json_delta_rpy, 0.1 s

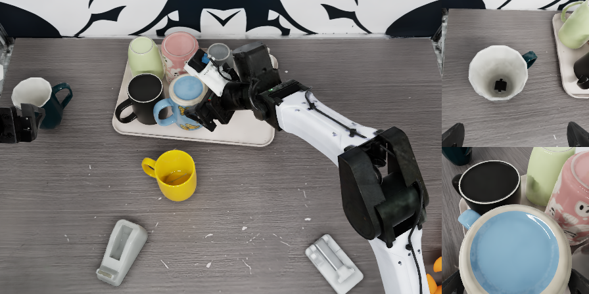R 502 56 98, 35 73 -59, 89 -45 -2, 93. L 427 407 163, 70 -16 -70, -12 -99 11, 94. Camera 1 19 860, 45 -1 -89, -1 -100 0

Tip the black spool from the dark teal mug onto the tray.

{"right": {"position": {"x": -0.7, "y": -2.4, "z": 1.8}, "grip": 1.00}, "left": {"position": {"x": 1.7, "y": 2.3, "z": -2.0}, "rotation": {"roll": 0.8, "pitch": 0.0, "yaw": -1.0}}}
